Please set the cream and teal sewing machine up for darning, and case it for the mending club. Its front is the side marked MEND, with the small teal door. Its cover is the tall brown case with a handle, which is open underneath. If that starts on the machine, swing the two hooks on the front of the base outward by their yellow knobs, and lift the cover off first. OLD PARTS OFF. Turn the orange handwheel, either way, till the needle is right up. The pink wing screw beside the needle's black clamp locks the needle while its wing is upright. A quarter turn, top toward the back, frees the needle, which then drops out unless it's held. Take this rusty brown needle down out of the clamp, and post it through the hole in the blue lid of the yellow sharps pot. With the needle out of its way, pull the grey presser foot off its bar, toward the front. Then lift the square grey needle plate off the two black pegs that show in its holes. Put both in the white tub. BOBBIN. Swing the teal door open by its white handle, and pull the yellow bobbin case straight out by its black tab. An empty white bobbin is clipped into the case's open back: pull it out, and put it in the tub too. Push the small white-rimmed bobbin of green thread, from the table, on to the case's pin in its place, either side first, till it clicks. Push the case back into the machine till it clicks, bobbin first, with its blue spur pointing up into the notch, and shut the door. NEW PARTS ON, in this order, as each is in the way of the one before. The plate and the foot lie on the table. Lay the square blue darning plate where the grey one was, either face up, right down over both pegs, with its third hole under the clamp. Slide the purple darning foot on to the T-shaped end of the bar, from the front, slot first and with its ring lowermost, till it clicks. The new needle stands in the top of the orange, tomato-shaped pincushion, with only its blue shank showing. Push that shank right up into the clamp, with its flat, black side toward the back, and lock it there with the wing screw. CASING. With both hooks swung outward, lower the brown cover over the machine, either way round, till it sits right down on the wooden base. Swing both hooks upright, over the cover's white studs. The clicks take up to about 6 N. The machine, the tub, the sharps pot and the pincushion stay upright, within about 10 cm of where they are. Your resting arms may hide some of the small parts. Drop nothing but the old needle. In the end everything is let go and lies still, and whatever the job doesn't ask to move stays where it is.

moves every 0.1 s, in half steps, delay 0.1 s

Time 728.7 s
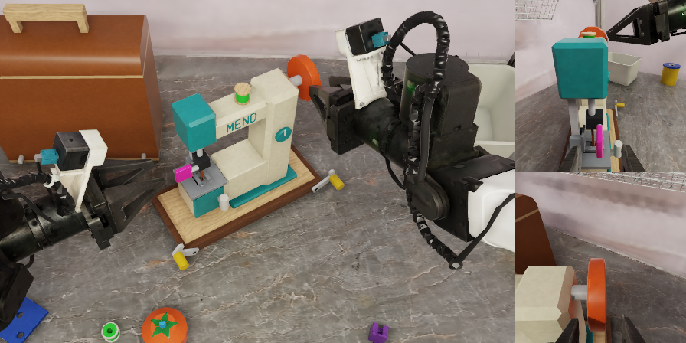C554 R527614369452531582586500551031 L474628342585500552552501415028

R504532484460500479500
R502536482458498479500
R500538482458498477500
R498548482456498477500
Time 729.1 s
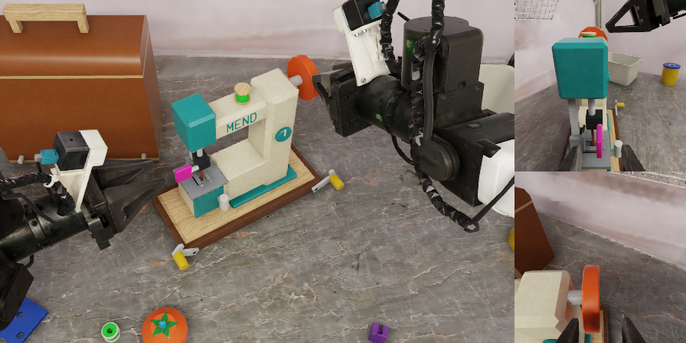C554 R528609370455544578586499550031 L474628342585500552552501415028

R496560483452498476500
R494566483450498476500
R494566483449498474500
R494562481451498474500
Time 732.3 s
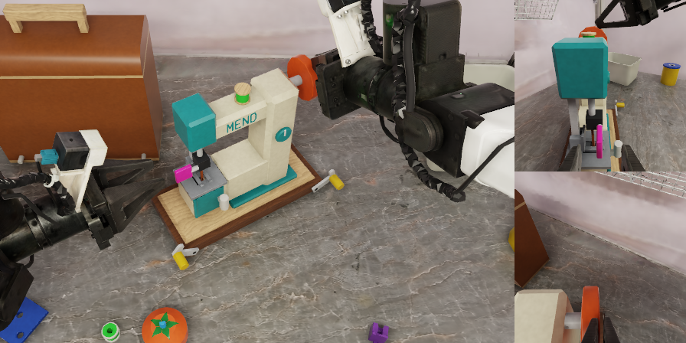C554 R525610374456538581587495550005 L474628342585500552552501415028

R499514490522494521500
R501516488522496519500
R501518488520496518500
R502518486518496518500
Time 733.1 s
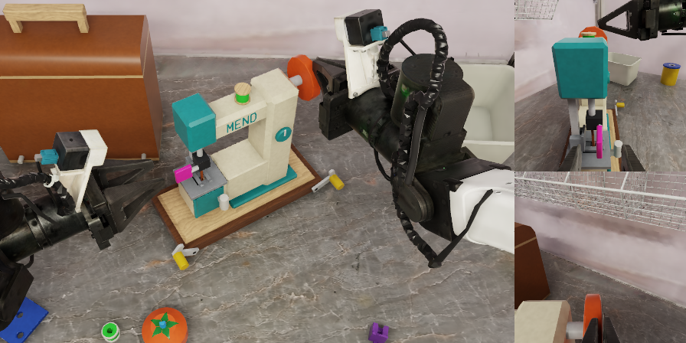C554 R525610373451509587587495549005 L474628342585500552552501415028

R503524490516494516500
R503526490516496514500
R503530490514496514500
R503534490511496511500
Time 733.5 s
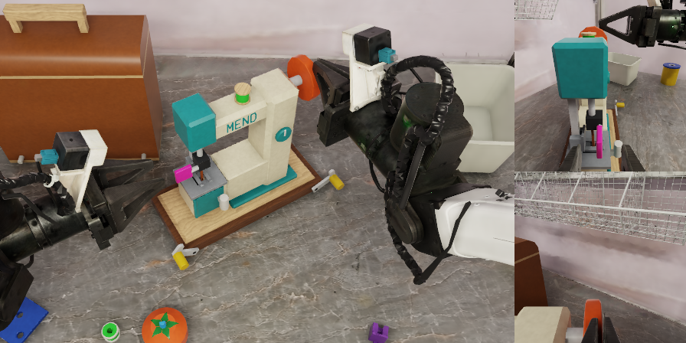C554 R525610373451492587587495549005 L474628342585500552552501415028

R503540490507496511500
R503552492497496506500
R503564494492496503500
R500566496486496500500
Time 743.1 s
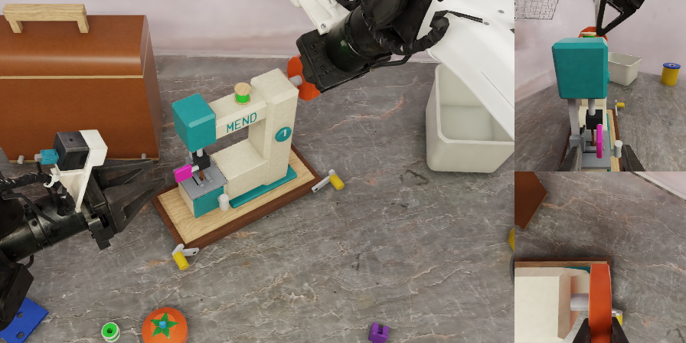C554 R524614373470582549585500552014 L474628342585500552552501415028

R482486530536498520490
R484486530538498521490
R485484528538498523490
R485484528540498523490
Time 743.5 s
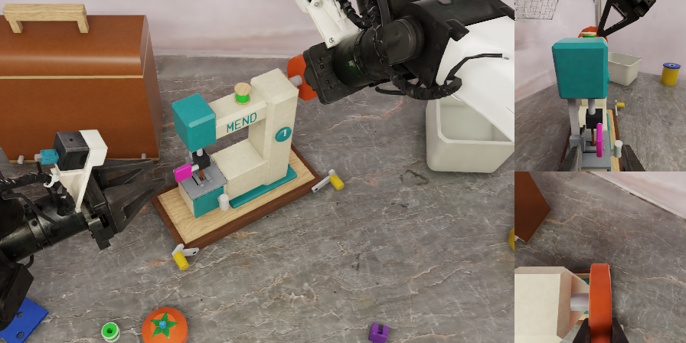C554 R524615373464573559585500552014 L474628342585500552552501415028

R485482526540498523490
R485480526540498523490
R485480526538498523490
R485478524538498521490
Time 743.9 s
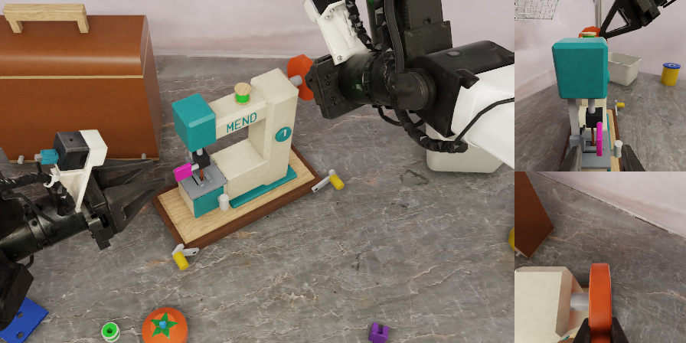C554 R524615372459561568585500552014 L474628342585500552552501415028

R485478524540498521490
R487478523540498523490
R487476523540498523490
R488476521540498521490
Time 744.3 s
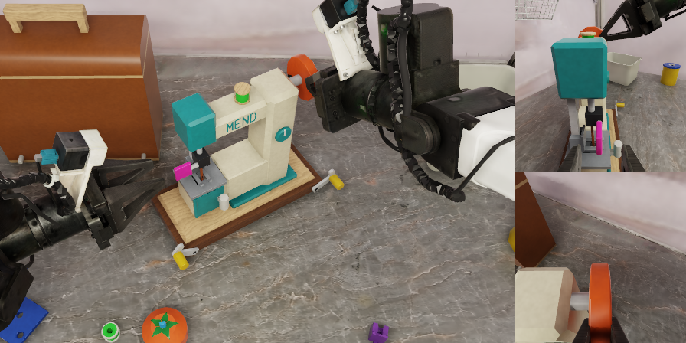C554 R524616372454547575585500552014 L474628342585500552552501415028

R490476519538498521490
R490476515538498521490
R492476513536498520490
R493474511536498518490
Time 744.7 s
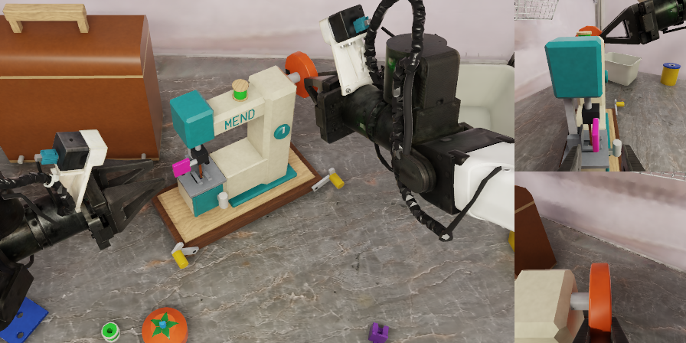C554 R524617373451532581585500552014 L474628342585500552552501415028

R495474509536498518490
R493474511536498518490
R492472513536498518490
R492472513536498518490
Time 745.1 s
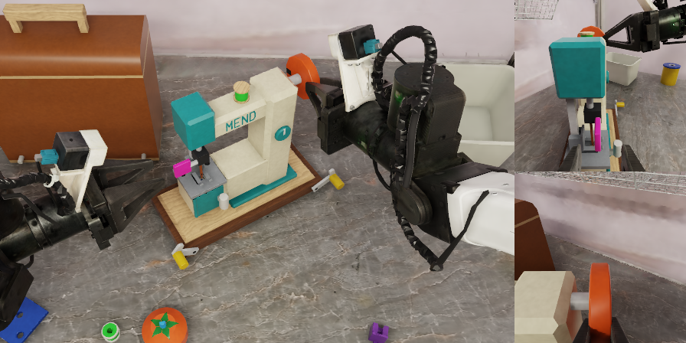C554 R524617372449519584585500552014 L474628342585500552552501415028

R495472509536498518490
R495472507536498518490
R495472507536498518490
R495474505534498518490
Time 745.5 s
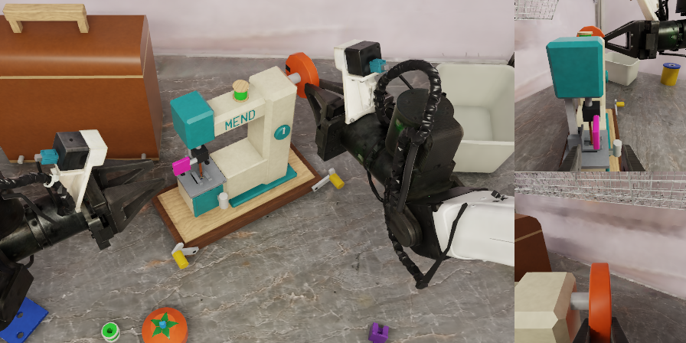C554 R524618372448505585585500552014 L474628342585500552552501415028

R497474506534498518490
R498478504530498516490
R498480504528498515490
R495486505521498511490
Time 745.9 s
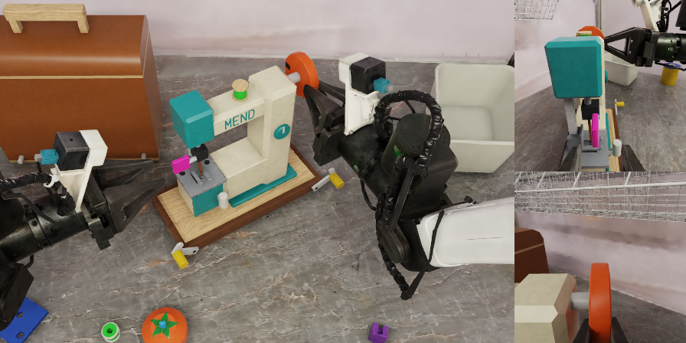C554 R524619372448491585585500552014 L474628342585500552552501415028

R495490505515498508490
R495494507509498505490
R495500507507498505490
R495502507506498503490
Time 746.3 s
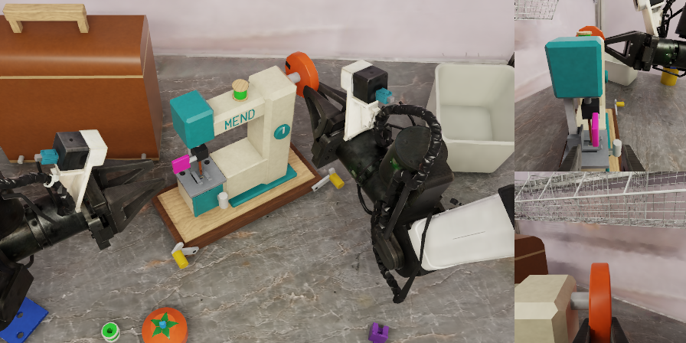C554 R524619372448486584585500552014 L474628342585500552552501415028

R495502507
R495502507
R495502507
R495502507
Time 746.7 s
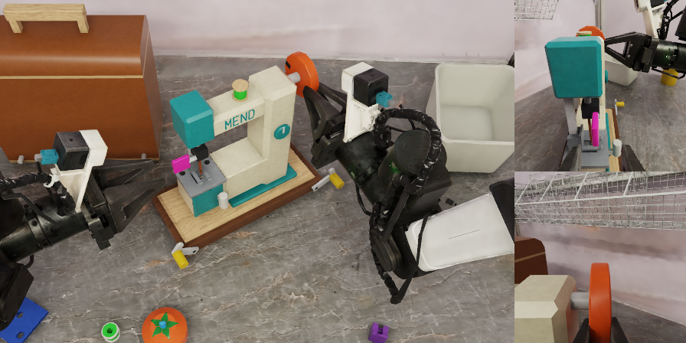C554 R524619372448484584585500552014 L474628342585500552552501415028

R495502507
R495502507
R495502507
R495502507
R495502507
R495502507
R495502507
R495502507
R495502507
R500500502
R507498495500500500490
R512496487
R512494485498502498490
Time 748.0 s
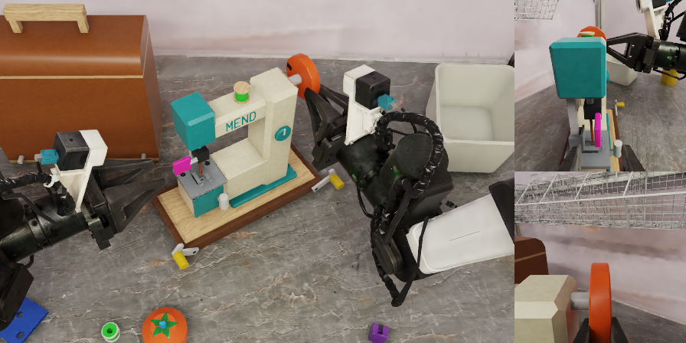C554 R525619371449484584585500552014 L474628342585500552552501415028

R509494489498502498518
R507496489498500498518
R505494493500500500515
R502486500
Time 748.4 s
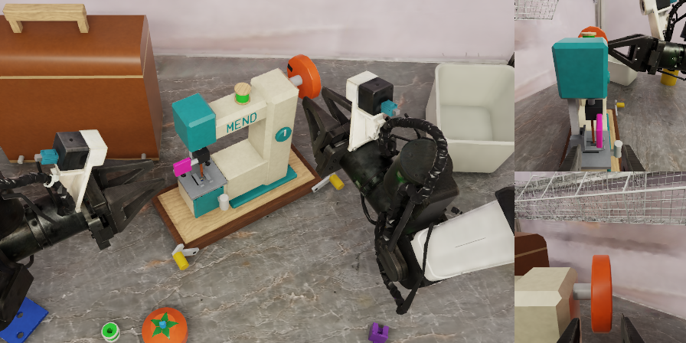C554 R526621370448486585585500552031 L474628342585500552552501415028

R502484500
R502482500
R505500495489500495500
R507518491475500487500
R508522487468500484500
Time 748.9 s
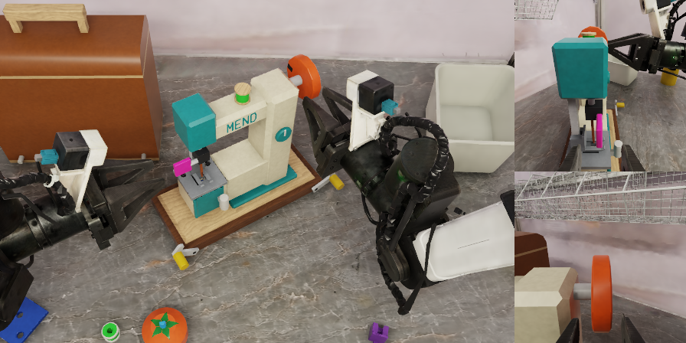C554 R526619368448490585586500552031 L474628342585500552552501415028

R507526489466498482500
R505532493466498482500
R502532496466498482500
R498526500468498482500
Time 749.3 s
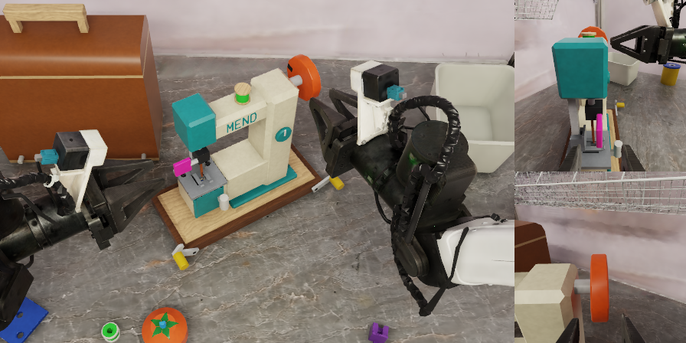C554 R528620367449504586586501551031 L474628342585500552552501415028

R496512504470498482500
R495502505474498483500
R496500504474498483500
R496502504472498483500
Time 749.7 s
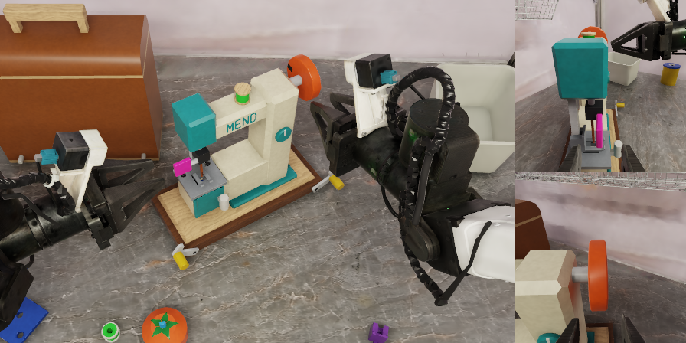C554 R528620367450520584586501551031 L474628342585500552552501415028

R496504502470498482500
R496502502470498482500
R498502500470498482500
R496502498470498482500
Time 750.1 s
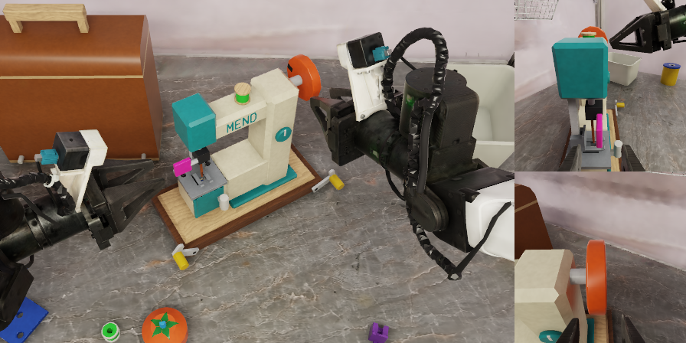C554 R528619368451535580586501552031 L474628342585500552552501415028

R496502496470500482500
R496500496470500482500
R495502495468498480500
R491506495466498480500
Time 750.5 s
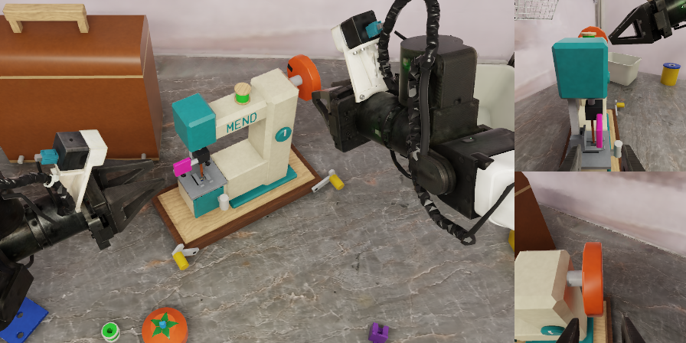C554 R528615368455547576586501551031 L474628342585500552552501415028

R491516495464496480500
R489530495460496477500
R491536493458496477500
R491534493458498477500
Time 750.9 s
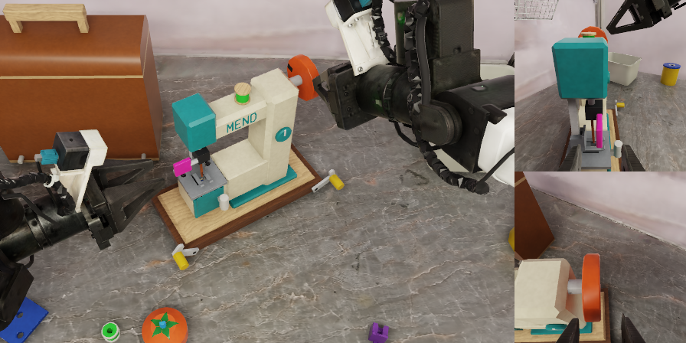C554 R528613369458558570586500551031 L474628342585500552552501415028

R491530491460498477500
R491530491461496475500
R489534493459496475500
R489538493459496475500
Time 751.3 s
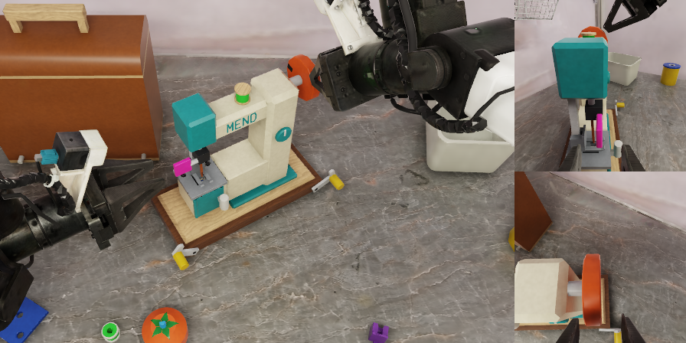C554 R527612371464571561586500551031 L474628342585500552552501415028

R489540493458496477500
R491540491460496477500
R491538491464496480500
R489534491472496483500
